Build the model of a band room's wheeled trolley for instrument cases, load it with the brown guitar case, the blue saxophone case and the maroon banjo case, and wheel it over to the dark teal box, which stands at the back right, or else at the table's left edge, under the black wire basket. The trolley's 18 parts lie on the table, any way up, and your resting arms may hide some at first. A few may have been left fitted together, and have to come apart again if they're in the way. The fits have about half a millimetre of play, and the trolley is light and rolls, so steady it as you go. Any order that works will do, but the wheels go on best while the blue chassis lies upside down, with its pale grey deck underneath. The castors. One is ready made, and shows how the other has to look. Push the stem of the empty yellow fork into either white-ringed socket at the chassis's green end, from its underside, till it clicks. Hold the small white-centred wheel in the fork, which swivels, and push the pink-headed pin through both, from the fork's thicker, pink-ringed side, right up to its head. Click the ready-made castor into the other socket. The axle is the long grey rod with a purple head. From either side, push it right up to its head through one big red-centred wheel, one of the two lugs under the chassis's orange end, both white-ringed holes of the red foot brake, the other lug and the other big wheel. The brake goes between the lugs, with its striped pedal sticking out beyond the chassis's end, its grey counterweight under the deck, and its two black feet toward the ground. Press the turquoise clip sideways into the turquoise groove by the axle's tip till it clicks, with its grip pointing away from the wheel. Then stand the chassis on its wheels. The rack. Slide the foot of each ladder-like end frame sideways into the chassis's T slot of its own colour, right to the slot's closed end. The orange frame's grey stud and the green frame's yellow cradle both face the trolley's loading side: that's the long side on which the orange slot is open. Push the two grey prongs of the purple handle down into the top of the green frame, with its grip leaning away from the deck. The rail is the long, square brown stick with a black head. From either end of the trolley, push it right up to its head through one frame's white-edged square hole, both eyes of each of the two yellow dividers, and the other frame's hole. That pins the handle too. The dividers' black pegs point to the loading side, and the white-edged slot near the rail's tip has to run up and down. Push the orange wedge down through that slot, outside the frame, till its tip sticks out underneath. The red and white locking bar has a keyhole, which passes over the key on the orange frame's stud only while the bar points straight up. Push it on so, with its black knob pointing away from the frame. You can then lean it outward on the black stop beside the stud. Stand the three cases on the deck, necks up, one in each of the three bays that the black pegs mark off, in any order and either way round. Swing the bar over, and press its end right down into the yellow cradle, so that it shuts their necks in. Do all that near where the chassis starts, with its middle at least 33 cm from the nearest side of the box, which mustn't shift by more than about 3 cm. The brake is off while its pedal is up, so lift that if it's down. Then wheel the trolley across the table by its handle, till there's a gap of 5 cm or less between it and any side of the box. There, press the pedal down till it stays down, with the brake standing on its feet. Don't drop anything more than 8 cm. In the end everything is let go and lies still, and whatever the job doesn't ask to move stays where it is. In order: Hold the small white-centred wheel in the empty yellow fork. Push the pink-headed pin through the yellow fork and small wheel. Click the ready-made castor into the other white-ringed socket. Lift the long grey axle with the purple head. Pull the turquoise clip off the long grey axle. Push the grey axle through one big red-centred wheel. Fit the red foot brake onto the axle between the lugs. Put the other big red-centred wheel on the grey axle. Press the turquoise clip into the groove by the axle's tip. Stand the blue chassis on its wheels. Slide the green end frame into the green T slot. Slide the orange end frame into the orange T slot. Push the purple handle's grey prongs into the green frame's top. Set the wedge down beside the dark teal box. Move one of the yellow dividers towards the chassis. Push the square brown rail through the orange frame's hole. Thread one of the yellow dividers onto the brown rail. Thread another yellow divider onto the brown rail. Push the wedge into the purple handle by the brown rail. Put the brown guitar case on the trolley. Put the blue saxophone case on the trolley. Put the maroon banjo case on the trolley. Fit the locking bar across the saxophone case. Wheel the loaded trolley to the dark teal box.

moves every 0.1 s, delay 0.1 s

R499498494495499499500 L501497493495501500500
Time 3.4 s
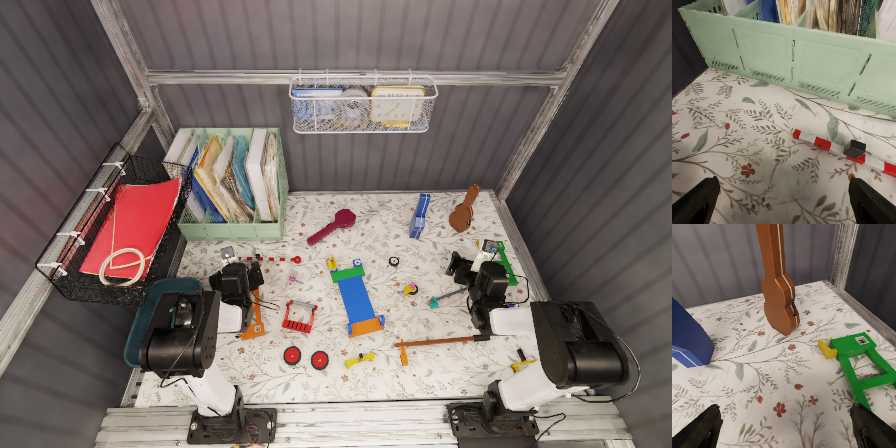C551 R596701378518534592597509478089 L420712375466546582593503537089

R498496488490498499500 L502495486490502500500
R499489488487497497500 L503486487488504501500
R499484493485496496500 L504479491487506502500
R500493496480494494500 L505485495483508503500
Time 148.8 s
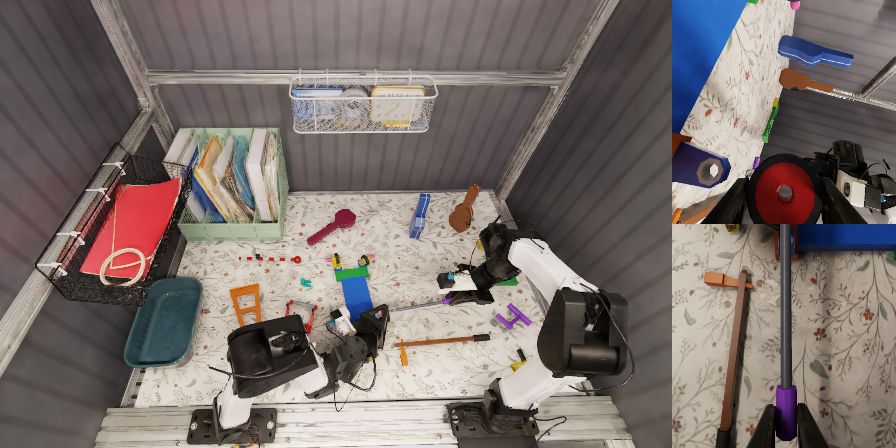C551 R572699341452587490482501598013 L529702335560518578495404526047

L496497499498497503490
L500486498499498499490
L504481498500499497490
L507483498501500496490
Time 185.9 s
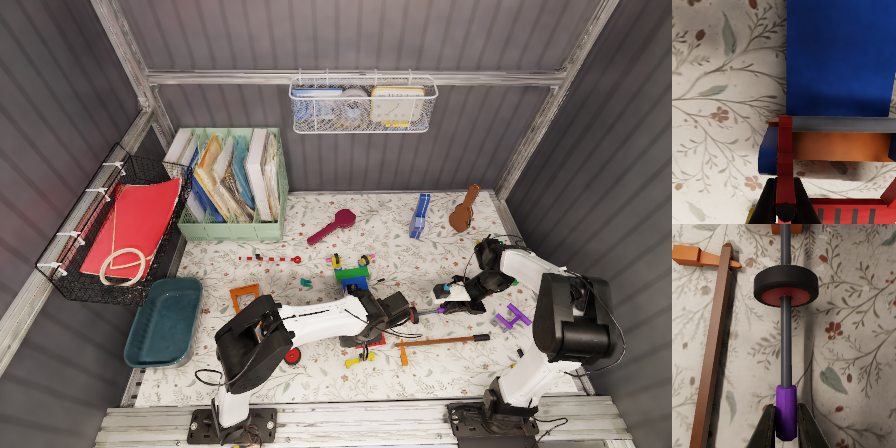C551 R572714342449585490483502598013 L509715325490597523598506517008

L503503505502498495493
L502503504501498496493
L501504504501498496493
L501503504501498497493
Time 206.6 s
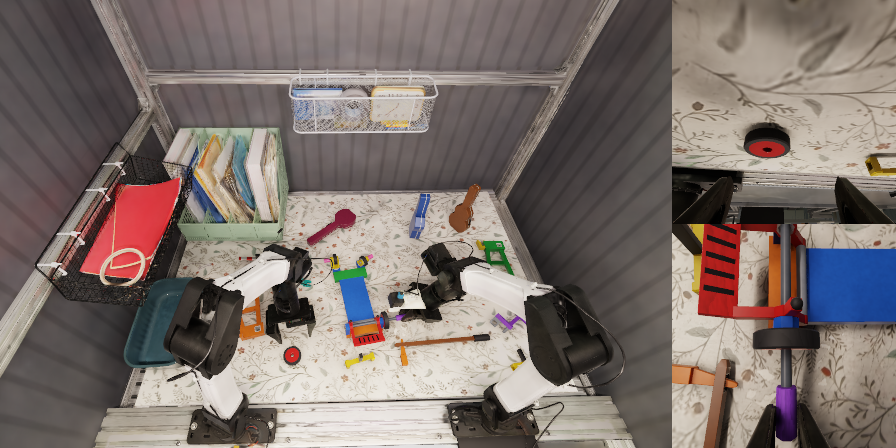C551 R542713336447584490482500598013 L469711322509591460598499522070

L488505485488497499500
L490504484488498499500
L493503482489499500500
L495501481490499500500
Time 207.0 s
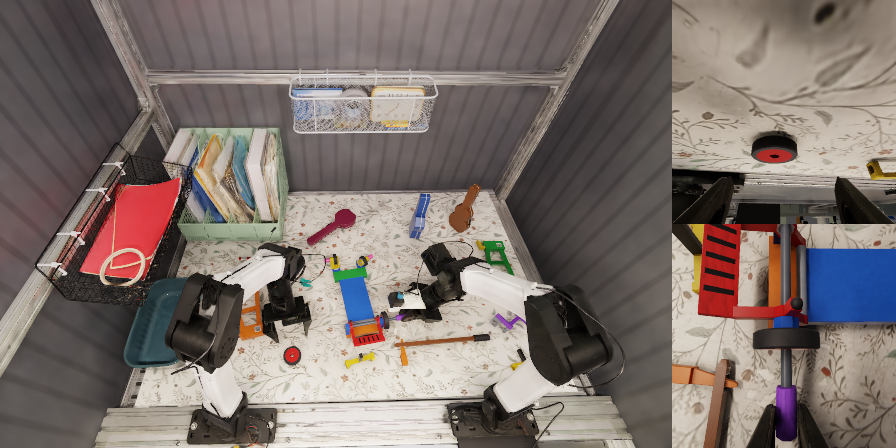C551 R542713336447584490482500598013 L467713323511590458597499524070

L496500481491499500500
L496500481491499500500
L495500481491499500500
L496500484492499500500
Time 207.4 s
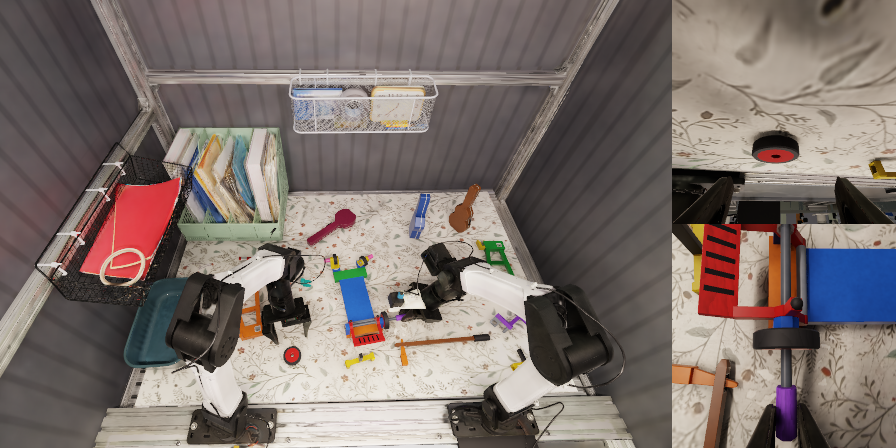C551 R542713336447584490482500598013 L467713321512589455597499524070

L497499490494500500500
L499499494496500500500
L499500497
hold
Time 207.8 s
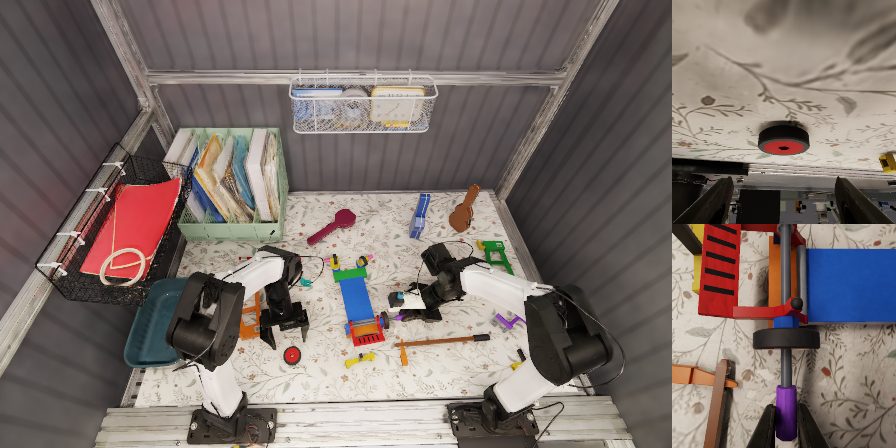C551 R542713336447584490482500598013 L466713318512586451597501525070

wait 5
L503507502502500500500
L506514503504499499500
L506519499504499499500
L506520498504499499500
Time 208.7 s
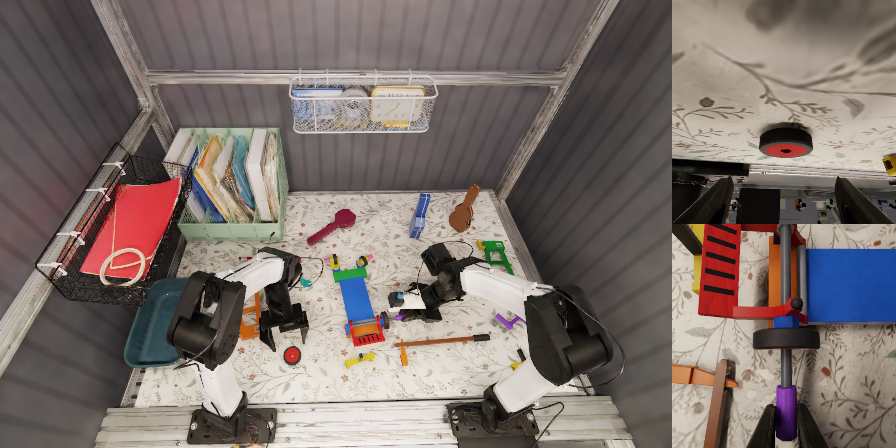C551 R542713336447584490482500598013 L466714317512586450597501525070

L507518499503499500500
L507513502504499499500
L506511502503499500500
L505509500
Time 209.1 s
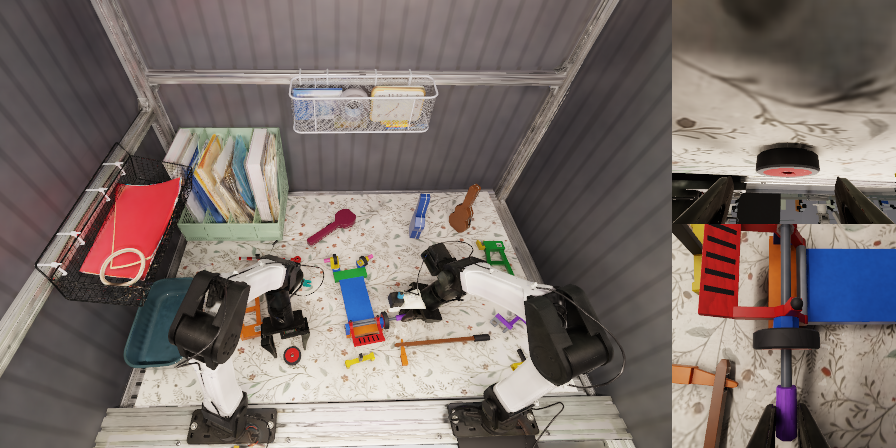C551 R542713336447584490482500598013 L466719315512586450597501525070

L505509498502499500500
L504509497
L504509497501499500500
L504507499
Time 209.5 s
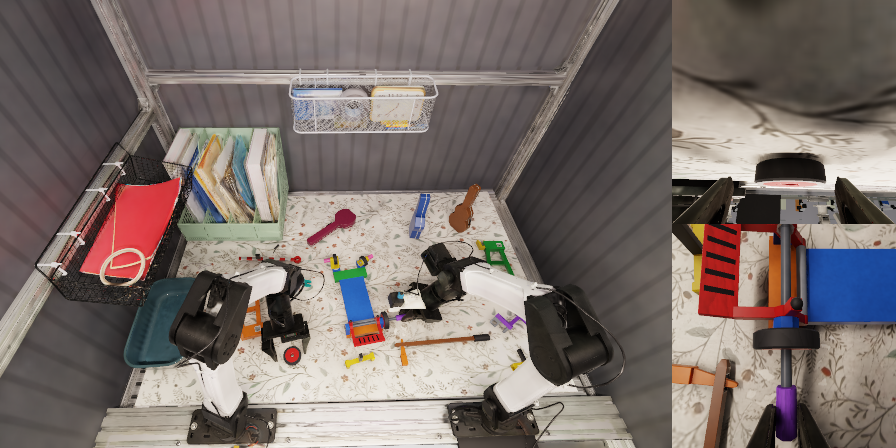C551 R542713336447584490482500598013 L466721313512586450597501525070

L504505501
L504504502
L504503503
L504503503
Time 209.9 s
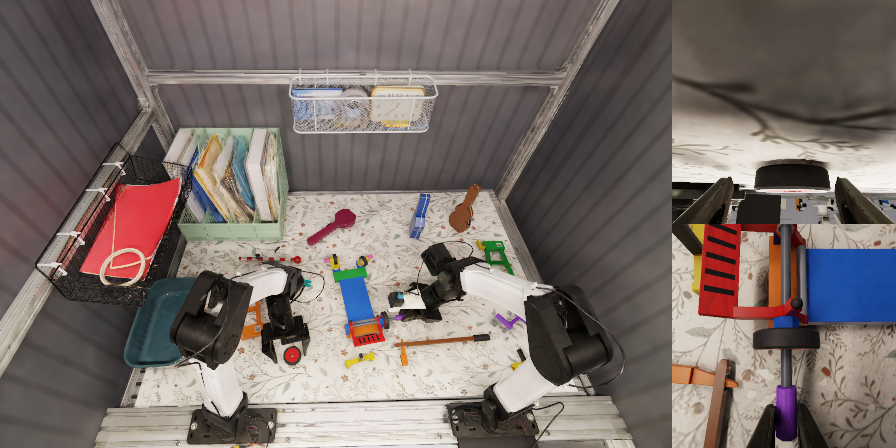C551 R542713336447584490482500598013 L466722313512586450597501525070

L503503502
L502502501
hold
hold
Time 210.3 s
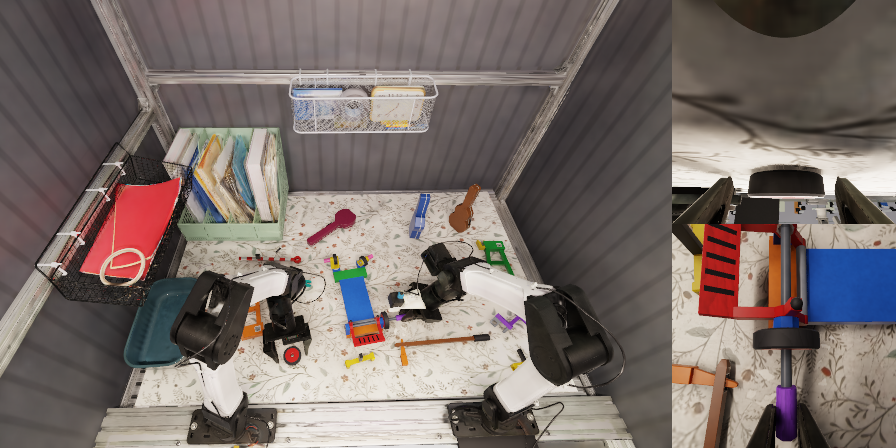C551 R542713336447584490482500598013 L467722313512586451597501525070

hold
hold
hold
L500499500500501500460
L500499500500501500460
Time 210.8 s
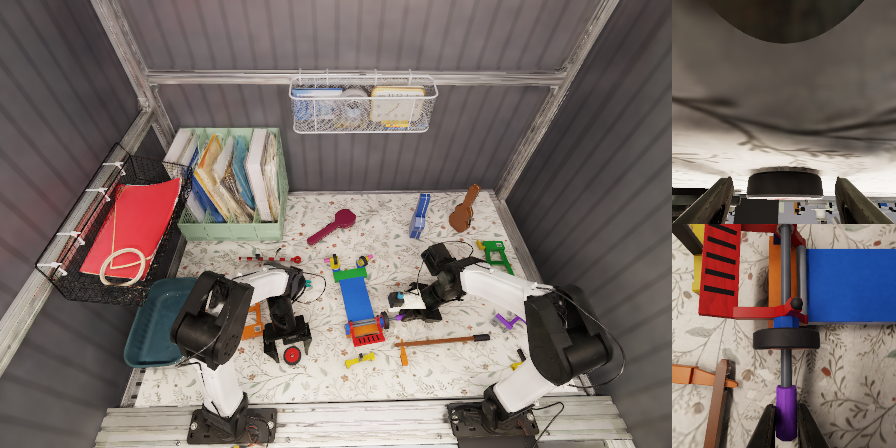C551 R542713336447584490482500598013 L467723313512586451597501526052

L500499500500501500460
L499499500500500500460
L499499500500500500460
L499499500500500500460
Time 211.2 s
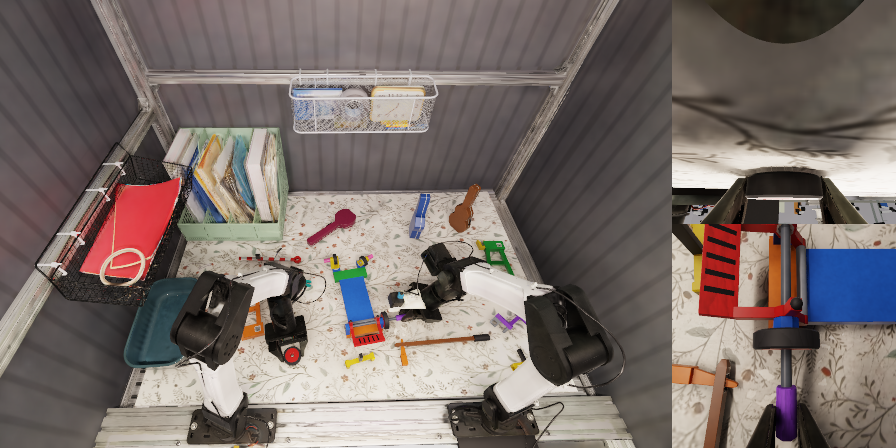C551 R542713336447584490482500598013 L467723313512586451597501525047

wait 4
L499491498499501500490
L499482496498502500490
L501477500501504497490
L505474506506506493490
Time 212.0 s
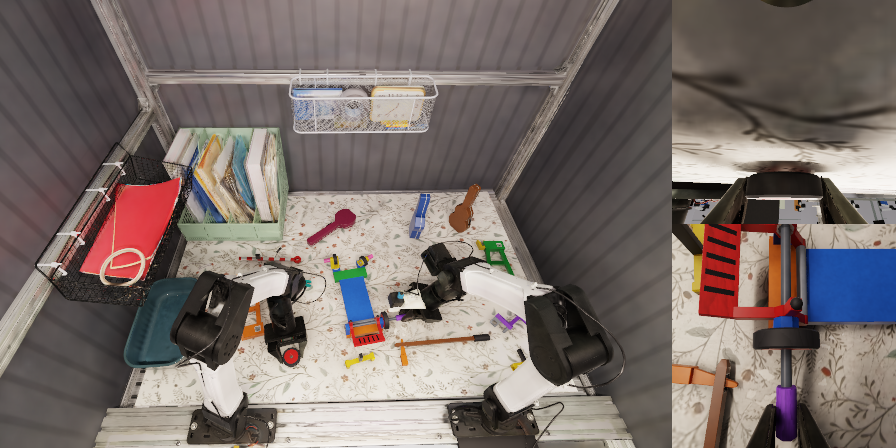C551 R542713336447584490482500598013 L467720312511585449597502525047

L508479511511508488490
L509484512514511485490
L510490511514512484490
L511495510515514484490
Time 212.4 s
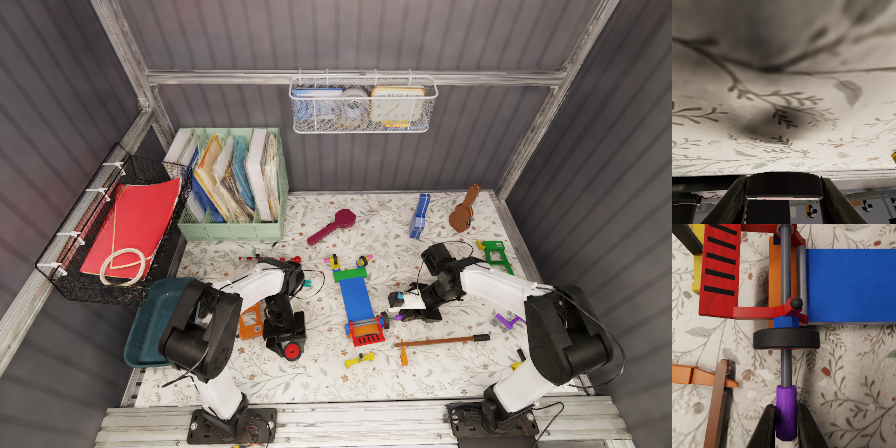C551 R542713336447584490482500598013 L468715314516588456598491517047

L510498510516514484490
L511499511517514484490
L511498513518514484490
L512497515519515483490
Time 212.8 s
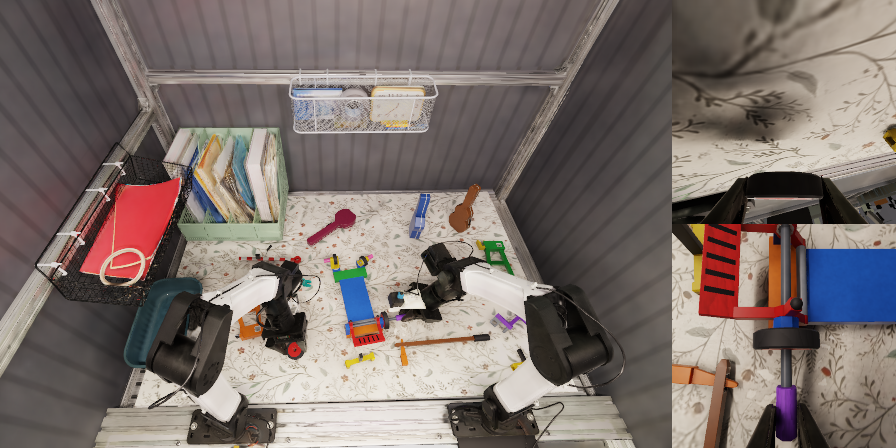C551 R542713336447584490482500598013 L470714314523590464597477502047

L512496515519515484490
L512496516519515484490
L512495516520515484490
L512495516521515484490
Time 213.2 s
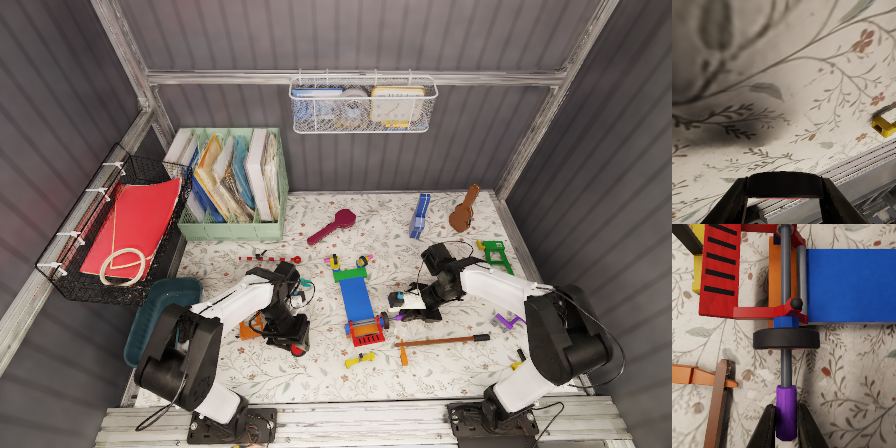C551 R542713336447584490482500598013 L472714316530591473593465485047

L512494516522516485490
L513492517523516485490
L513492518523516486490
L513491518523516486490
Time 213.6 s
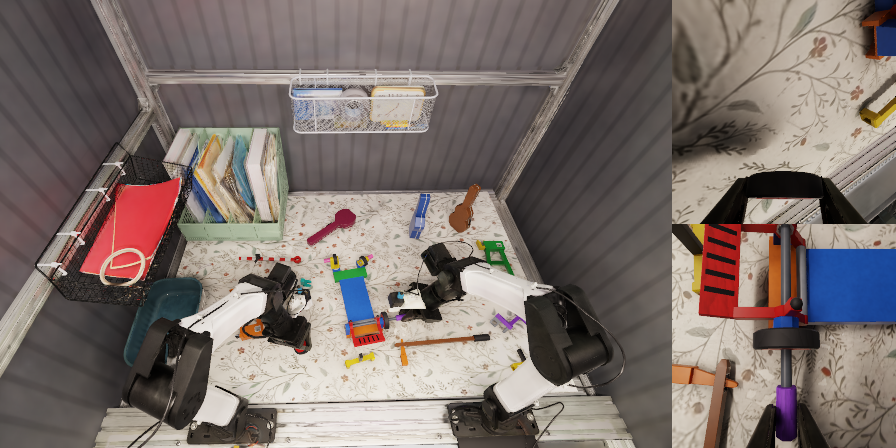C551 R542713336447584490482500598013 L474713318538591483583458464047

L513490518524516486490
L513489518524516486490
L513488517525516487490
L513488518525516487490
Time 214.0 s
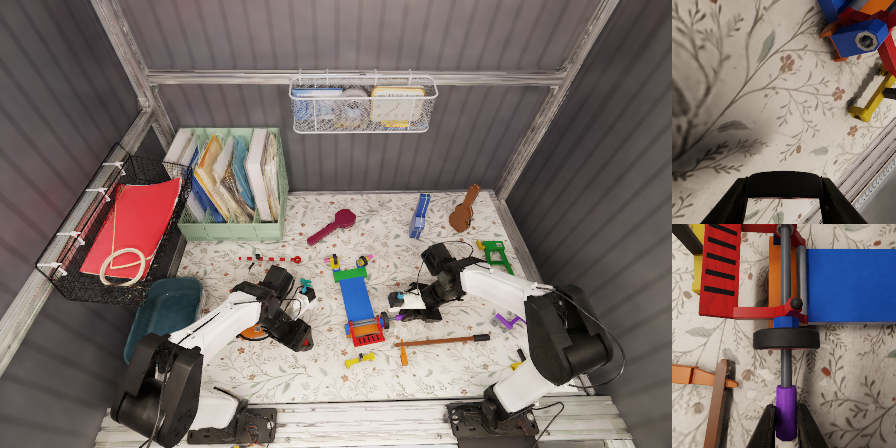C551 R542713336447584490482500598013 L476712319544589491574458448047

L513487517526517488490
L513486518526517488490
L513485518527516488490
L513484517527516488490
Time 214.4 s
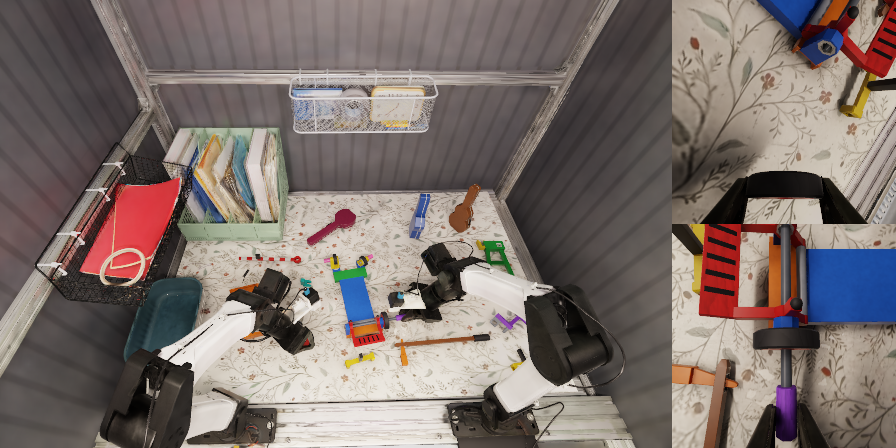C551 R542713336447584490482500598013 L478710320552586501560464428047

L515482519529516488490
L517480523530516487490
L520483526530515485490
L523486527529515483490
